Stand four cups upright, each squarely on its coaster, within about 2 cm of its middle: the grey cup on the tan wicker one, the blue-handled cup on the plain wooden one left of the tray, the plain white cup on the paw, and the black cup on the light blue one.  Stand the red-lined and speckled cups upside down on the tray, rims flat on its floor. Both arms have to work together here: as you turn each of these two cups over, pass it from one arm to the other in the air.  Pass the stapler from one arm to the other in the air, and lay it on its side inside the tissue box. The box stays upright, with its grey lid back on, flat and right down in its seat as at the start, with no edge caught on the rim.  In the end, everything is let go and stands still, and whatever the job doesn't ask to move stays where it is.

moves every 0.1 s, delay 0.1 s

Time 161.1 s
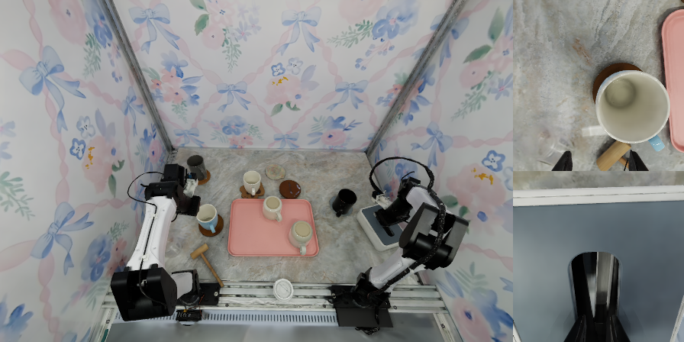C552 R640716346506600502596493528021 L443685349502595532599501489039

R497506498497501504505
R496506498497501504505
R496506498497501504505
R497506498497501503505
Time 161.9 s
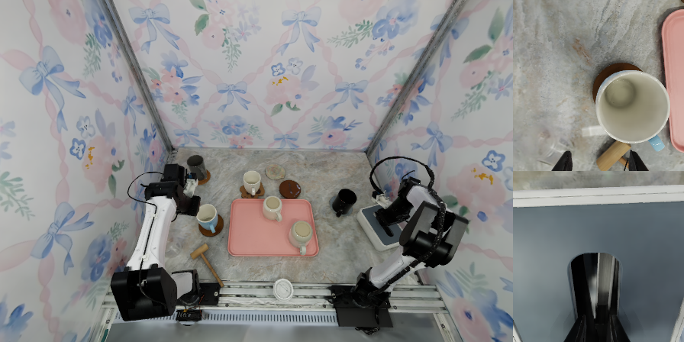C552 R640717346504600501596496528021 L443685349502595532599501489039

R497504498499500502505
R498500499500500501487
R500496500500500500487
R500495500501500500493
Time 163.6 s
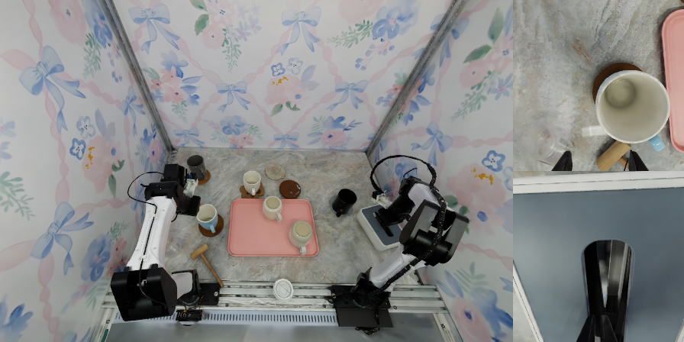C552 R638712344499600495596502528007 L443685349502595532599501489039

R498452496
R501460501503498498500
R503467504504498497500
R502479502503498498500
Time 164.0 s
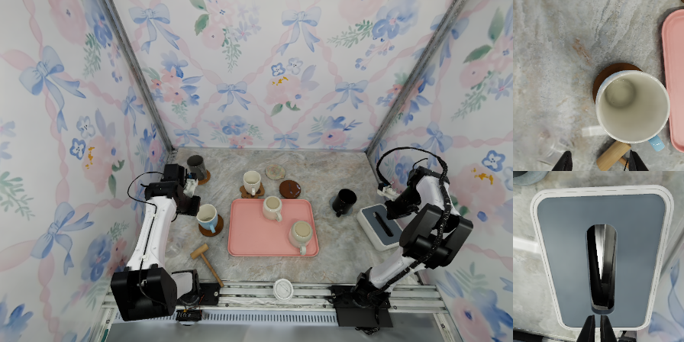C552 R639701345501600498596500528007 L443685349502595532599501489039

R501485500502498498500
R500490499
R500492499
R501492500502498499500
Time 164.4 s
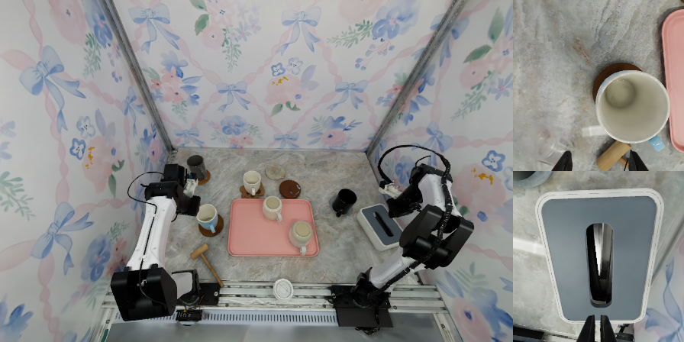C552 R639699345501600498596500528007 L443685349502595532599501489039

R501492500502498498500
R501492500502498498500
R501494500
R501497500
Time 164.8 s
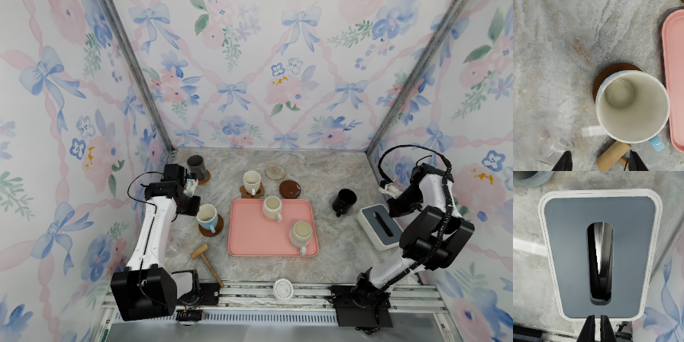C552 R639697345502600500595498530007 L443685349502595532599501489039

hold
hold
hold
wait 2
R501501500500501500533
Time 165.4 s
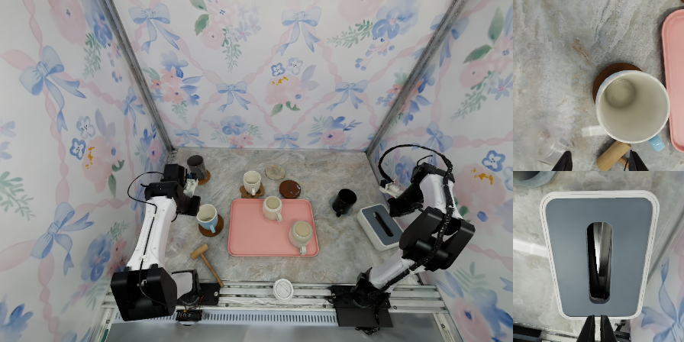C552 R639696345502600500595498530007 L443685349502595532599501489039

R501501500500501500533
R501501500500500500518
hold
hold
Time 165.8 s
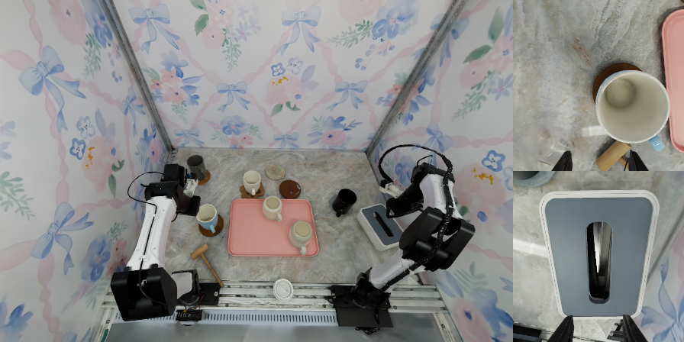C552 R639696345503600500595498530040 L443685349502595532599501489039

hold
hold
hold
hold
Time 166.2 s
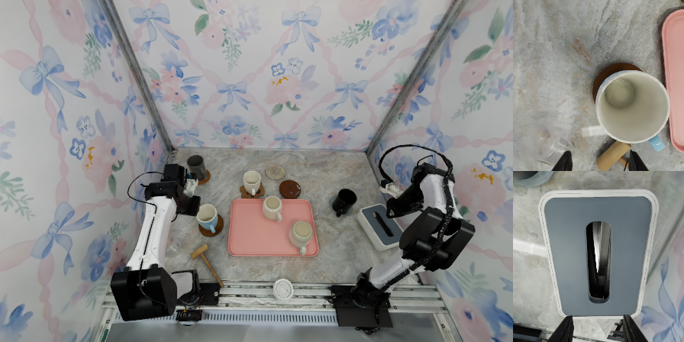C552 R639696345503600500595498530040 L443685349502595532599501489039

hold
hold
hold
hold
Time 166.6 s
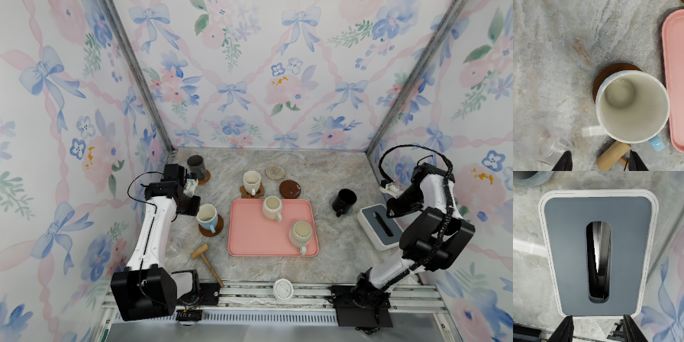C552 R639696345503600500595498530040 L443685349502595532599501489039

hold
hold
hold
hold
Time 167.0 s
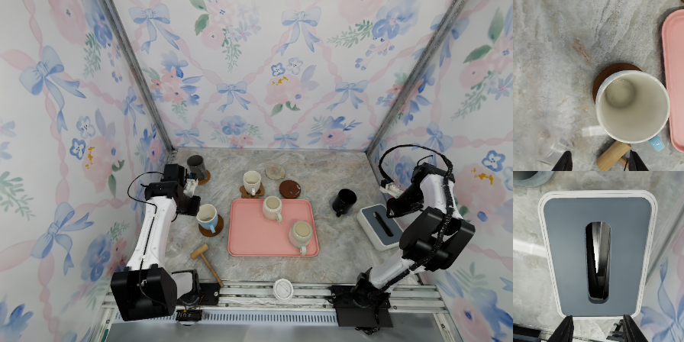C552 R640696345503600500595497530040 L443685349502595532599501489039

done
